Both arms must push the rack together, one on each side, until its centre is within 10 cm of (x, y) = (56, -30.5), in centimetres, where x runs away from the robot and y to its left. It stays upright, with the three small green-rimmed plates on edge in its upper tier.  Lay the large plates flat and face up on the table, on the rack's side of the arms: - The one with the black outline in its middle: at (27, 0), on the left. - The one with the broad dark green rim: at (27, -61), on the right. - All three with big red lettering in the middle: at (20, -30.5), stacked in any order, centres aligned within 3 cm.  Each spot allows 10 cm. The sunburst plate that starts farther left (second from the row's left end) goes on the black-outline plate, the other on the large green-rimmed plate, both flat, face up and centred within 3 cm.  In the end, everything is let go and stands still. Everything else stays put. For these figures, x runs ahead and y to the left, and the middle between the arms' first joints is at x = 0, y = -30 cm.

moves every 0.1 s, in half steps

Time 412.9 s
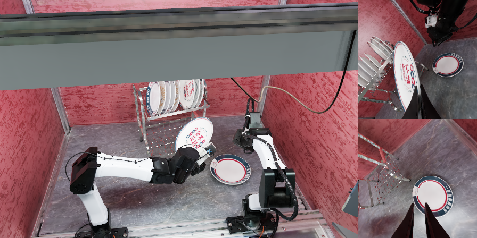C538 R572718491485574565589539476022 L525698454544525586558566452005

R471418544520512477500 L465546476505512523496
R465412545522510475500 L461548478504512525496
R463412541524510477500 L461550478504512525496
R464414535524512477500 L461550478504512525496
R461414532524510477500 L461550478503512523496
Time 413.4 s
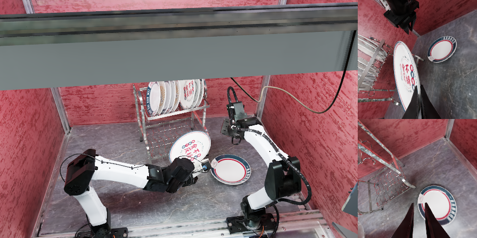C538 R560706499495568573595526483022 L519713451544535582539575447005

R478432523521512485500 L468528483504508515496
R479432519521512485500 L468526483504508515496
R473428516523510485500 L466530483504508515496
R452414521527506484500 L461544480505510521496
R467426517524508490500 L466532485504508515496
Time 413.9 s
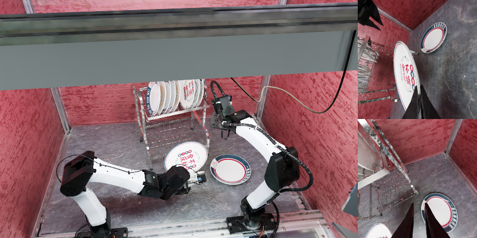C538 R550696503501561579598515487022 L513725448543543579524579444005

R470428514524508490500 L466532485505508517496
R466422511526508490500 L466532485506508515496
R450410512530506488500 L460542484505510519496
R462422510528506492500 L468532487504508515496
R465424507528508492500 L470530487504506513496
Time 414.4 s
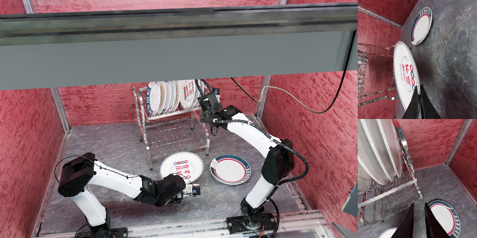C538 R541687504504552585599508490022 L507735445541550576508581442005

R461420504530508492500 L468530487506506511496
R445408504533506493500 L460540486506506515496
R457420502529506496500 L467530491506506511496
R458422500527506498500 L473526494505504507496
R452422497527504498500 L473528492505504507496
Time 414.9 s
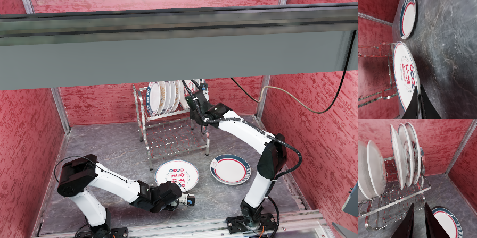C538 R529677505506539592600501493022 L501746442538556573494581441005

R438418495529502498500 L469540491507504509496
R454432495524502500500 L475530492507504507496
R461438504522504499500 L482540497505502505496
R466440509520506501500 L488544500506500501496
R462440510520506503500 L490550502506498499496
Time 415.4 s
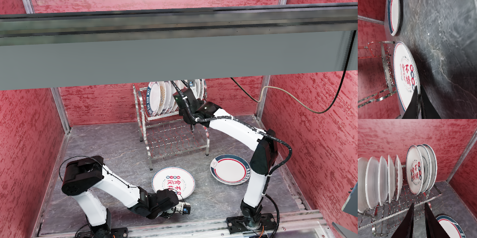C538 R517670505506529595600496495022 L496757440535560572486579441005

R471450506516506504500 L491534503507498497496
R490464513512508504500 L501506504507498493496
R503470521509510505500 L505486505508498489496
R509474524507512507500 L503484505507498491496
R509478524507510507500 L499486504507498493496
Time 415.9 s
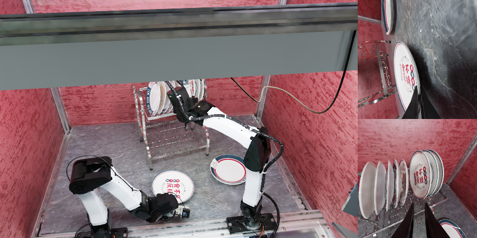C538 R513668508508527596600494494022 L496761440535560572486579441005

R512478524507512507500 L497488504507498495496
R515480521507510507500 L495490503507498495496
R513478522507510509500 L495490503507498497496
R513478520507510509500 L495490505507496497496
R511476518507508509500 L497488506505496497496
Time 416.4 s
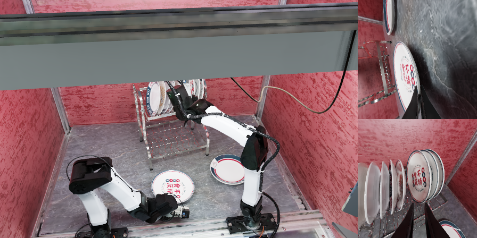C538 R514670512511527596599493490022 L496761440536559573486580442005

R508476511507508509500 L497490506
R509476507507506509500 L497494504
R508474503507506509500
R510476503507506509500
R510476503507506509500
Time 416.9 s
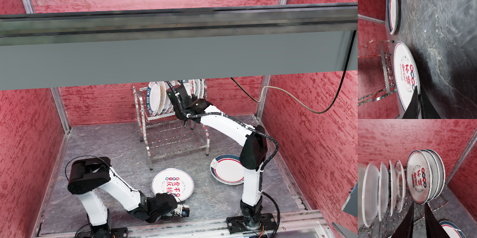C538 R514669512512527596599493490022 L495759441536557574488581443005

R510476503507506509500
R508478503507506509500
R506486503505504507500
R502494502
hold
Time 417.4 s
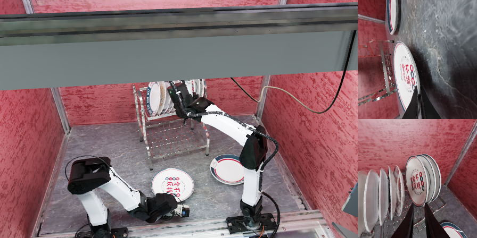C538 R515666513513524596599497487022 L495759441536557574488581443005

hold
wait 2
R506502501 L498504498
R512500502 L498506498
R512500502 L500506498
R514500502 L500506500
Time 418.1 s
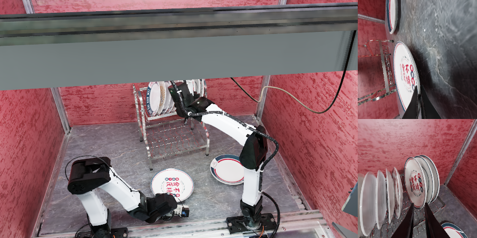C538 R517666514515524596599498485022 L495759441536557574488581443005

R514500498 L502508500
R514500498 L502508500
R517498497 L502510500
R517492495498494502500 L502508500
R515490492500494502500 L504508499
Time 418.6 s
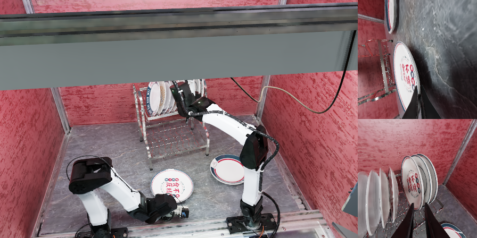C538 R519667516516524596599497484022 L495761441535557574488581443005

R513490496500494502500 L504508499
R510494500498494502500 L504508501
R506494501498492500500 L504506501
R505496505498492500500 L504506501
R501496506498492500500 L504508499
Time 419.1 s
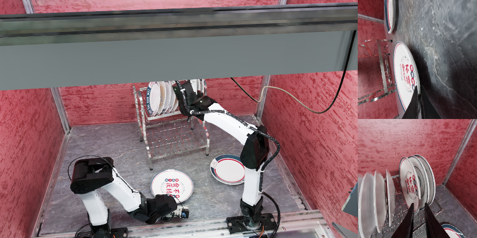C538 R521667517517525595599498483022 L495761441535557574488581443005

R501498504498492500500 L504508499
R499500506498494500500 L502510500
R497500510498492500500 L504508501
R495502509498492498500 L504506501
R494502513498494498500 L504506499
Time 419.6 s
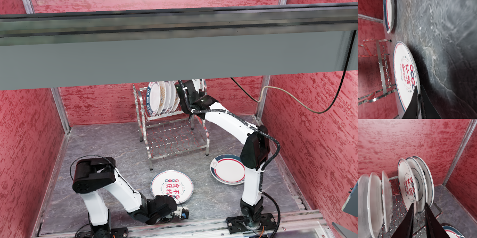C538 R523667519517524595599499483022 L495762441535557574488581443005

R490506515496496497500 L504508501
R490508513496496497500 L502508500
R490506515496496497500 L502510500
R492506513 L504508499
R492504511 L504508499
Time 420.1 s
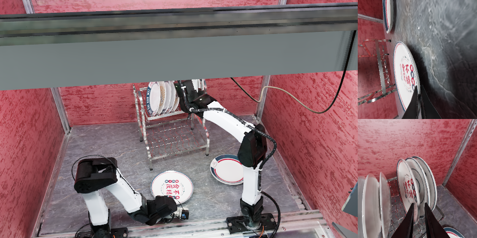C538 R522667522518525595598498481022 L495763441535557574488581443005

R492506513496496497500 L504508501
R492506515 L504508501
R492504513 L504508501
R494506513498496498500 L502508498
R494504513498496500500 L502508498
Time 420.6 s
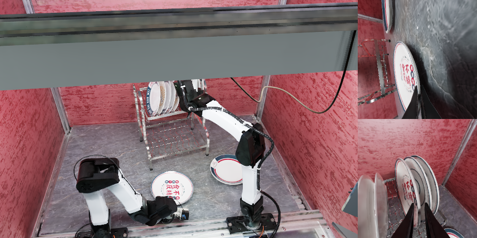C538 R523669525520525595598498480022 L495764441535557574488581443005

R494502513 L502506500
R493500509 L502506500
R491500503 L502506500
R490498500 L502506498
R490498500 L500506500
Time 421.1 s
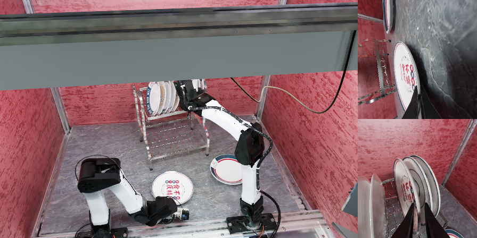C538 R523669526521525595598498479022 L495765441536557574489581443005

R490498500 L500504500
R492498501 L498504498
R494500499 L498504498
L498504498
L498504498
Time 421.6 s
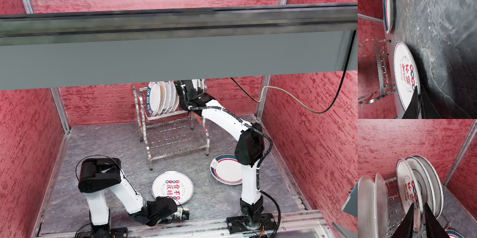C538 R522669527518526595598498482022 L495765441536557574489581443005

L498504498
hold
L498504498
L498504498
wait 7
R506498499500502500478 L496502499499500504519
R510496500502500500478 L492502499499500506519
R514482498506502501492 L487498492499502504514
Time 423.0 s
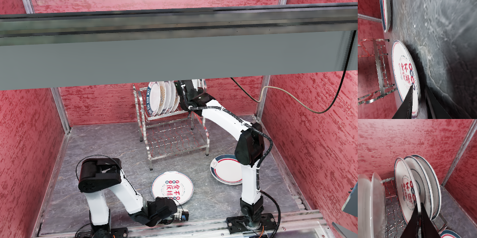C538 R523669527520526595598495481006 L494765441534558574487581443022

R511462496513504506495 L488488488
R513436492519506509495 L475482478501504496500
R518408487527506510495 L466478472503504496500
R521382479532504515495 L460460468
R525360469537500520495 L460442468504500499500
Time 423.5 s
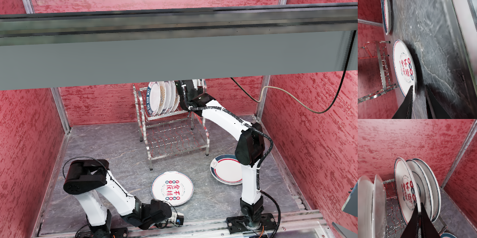C538 R523667527520522595598493482006 L490762434539557572484581444022

R540348450537494522495 L476420472501498494500
R540362450533494523495 L482442487
R546368436531486523495 L495434491499494494500
R547404430520478517495 L512444500498496490500
R548438422510472512495 L531438507497498479500
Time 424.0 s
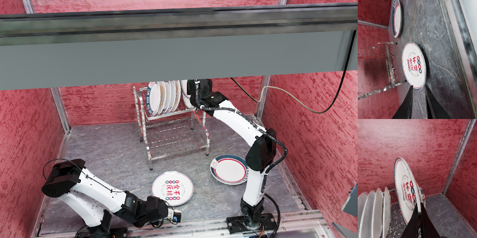C538 R529651518511513598599500488006 L489750430542556572487582444022

R546454424507470509495 L543442511496498473500
R552462425505466509495 L542448517494496475500
R554466425503464509495 L541448521494496473500
R549470429503464509495 L541448521496494473500
R546474426503458509495 L539448522496494473500
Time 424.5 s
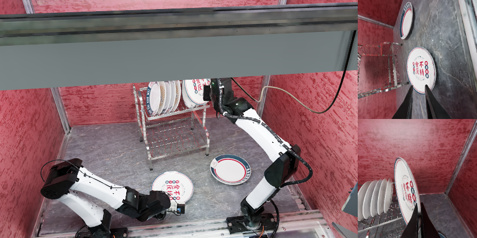C538 R541649504493515599600502506006 L494745434544554572497581442022

R546480426502452510495 L541446523496494473500
R536484437503456509495 L537448524496494473500
R534488436504454511495 L537450522496494473500
R530492438504452511495 L535450522496494475500
R534498438502450510495 L537450524496494475500
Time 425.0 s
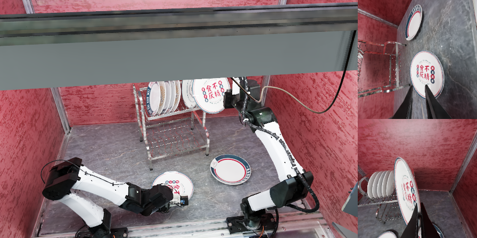C538 R557652495476519595597506523006 L497740438544551573506580440022

R530504440500456510495 L537446524494492473500
R521510443500456512495 L536446526494492471500
R508516451498460512495 L535448524496492471500
R500532458494464511495 L535448526496492471500
R493542465490468513495 L535446526496492471500
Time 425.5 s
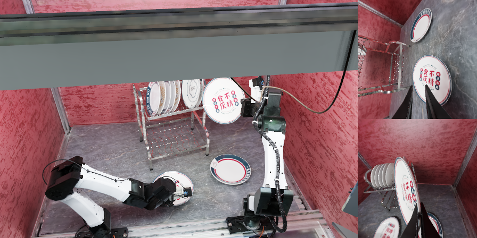C538 R569659489466524591594514531006 L500736441544550575515578439022

R493548467488472512495 L535444526496492471500
R491554468486476512495 L536440526497494469500
R486558470484476512495 L536440528497494469500
R484560471482476511495 L536442528497494469500
R480562473480476513495 L539434534495492467500
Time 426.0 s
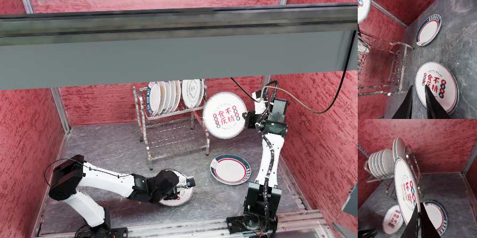C538 R572676485457536583590527534006 L505730446545547576526574438022

R478568474480478513495 L541430539496490463500
R475566476479478515495 L541428539496490463500
R473568476477480515495 L540424545496490461500
R469566477477480517495 L541418551496488459500
R467558479479482517495 L539418550498490459500
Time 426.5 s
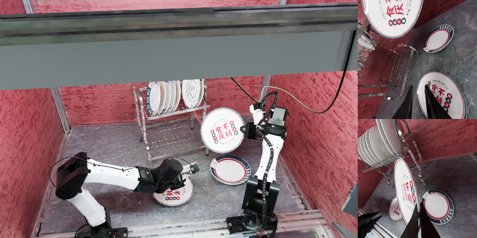C538 R571693482451548572586539533006 L510721454545543578542567439022

R463558480479484519495 L540414555498488457500
R460554484479486519495 L540412559497488457500
R457552487479486519495 L539410563497486457500
R453550489479488519495 L537406564499486455500
R451552490479488519495 L532408566499486455500
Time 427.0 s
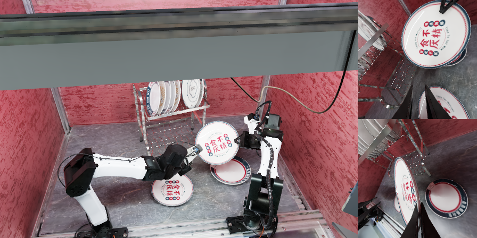C538 R566706480444555561581549531006 L515712464544538582558558442022

R451550490479490519495 L530408565498486457500
R447548492481490519495 L528406569498486457500
R442546495481492519495 L526406569500484458500
R438544495481490519495 L522412568500484460500
R436538496481492519495 L518416569500484460500
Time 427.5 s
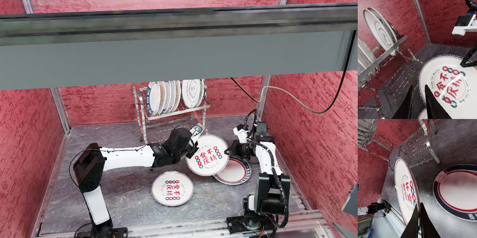C538 R555722476435561545575561526006 L521698479541529587576542450022

R434534498481494519495 L513416571500484460500
R430532497483494522495 L509416572500484462500
R426530497483494522495 L509412572502486462500
R424526496484492522495 L507414570502486464500
R419522498484492522495 L507414570504486464500
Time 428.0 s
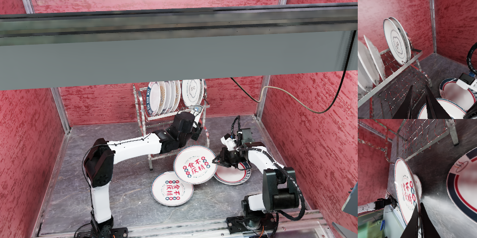C538 R541733473428562531568570521006 L523685493535522591588525460022

R441506503491496521495 L505434549504492472500
R439506499491494519495 L505440549504492476500
R434510492489490521495 L504442553506492477500
R420520482485484520495 L508432566506490475500
R436514484487486518495 L502442553507492479500
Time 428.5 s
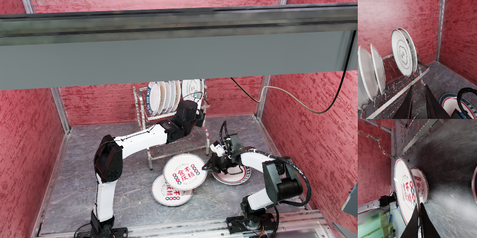C538 R530742469423561519564576515006 L526676504531516594593514467022

R439514487487488518495 L504456553507492483500
R439514487489488519495 L506468556508494487500
R434522482487484518495 L509470562508494487500
R444514483489486517495 L504474553508494489500
R459508492495490517495 L499472532507496491500
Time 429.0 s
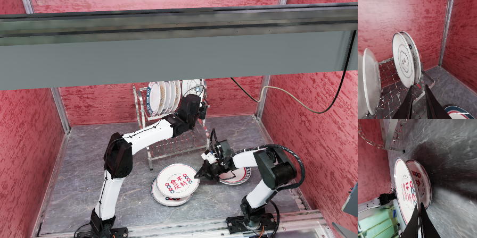C538 R522751466421561509562578510006 L528676514527514595595510471022

R470502495500492516495 L496468514507498491500
R477504494500492514495 L495466507507500493500
R479502493500492514495 L493466507507500493500
R479498491500490514495 L493466507507500493500
R481496491500490514495 L493468507507500493500
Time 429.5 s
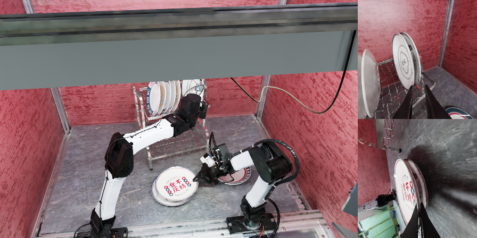C538 R521756466421561508561579509006 L528675514527513595595510472022

R479494491500490512495 L495472505505500493500
R479494489500490512495 L497478504505500495500
R479496489500490512495 L500484502
R483492489500492512495 L502492500
R483488491500492512495
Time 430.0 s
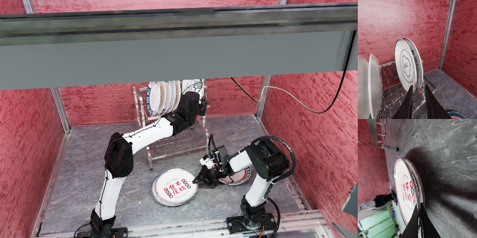C538 R521759465421561508561579509006 L527671515527510596596508472022

R483482491500492512495
R483480493500492512495
R483482491498492512495
R483482491498492512495
R485484492498492510495
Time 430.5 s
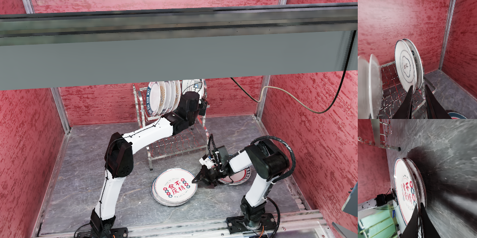C538 R520758465420559507560580510006 L527671515527510596596508472022

R489488492499494508495
R492492497499496506495
R496494499
hold
hold
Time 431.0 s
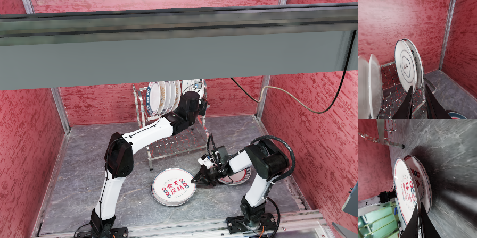C538 R519757464417556504556582511006 L527671515527510596596508472022

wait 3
R497500506 L497502506
R493500509 L494502511
R491500509 L494502513500498500500
R486498512 L498502516
R483494516 L502500516500498498500
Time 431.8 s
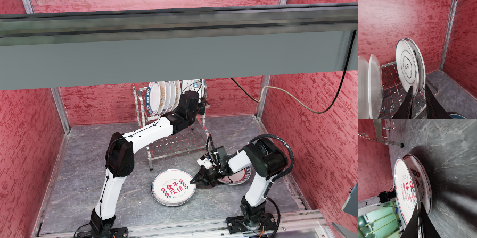C538 R518757464417556503556582510006 L527671517526510596596507473022

R485494520 L502500514
R489496517 L500502514500498500500
R494500515 L500504516500498500500
R496502512 L500504514
R498506512 L500506516500498500500
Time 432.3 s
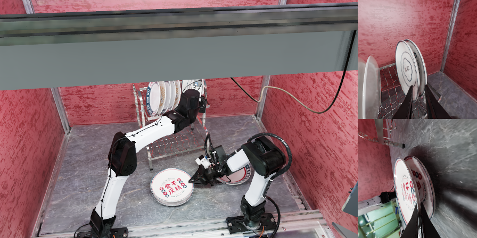C538 R516757465417555503555583510006 L527671520525509597597507475022

R498506512 L500504516
R500508510 L500502514500498498500
R500508510 L500502516
R501510508 L500504516500498498500
R501510506 L500504516
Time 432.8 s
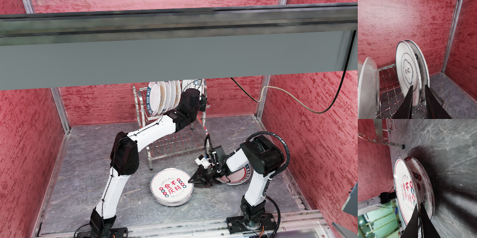C538 R516758466417555503555583511006 L527672524523508597597506476022

R501512506 L500504516500498500500
R503512505 L502502516502498498500
R503514505 L502502514
R504514503 L502504514
R504516503 L503502517502498498500
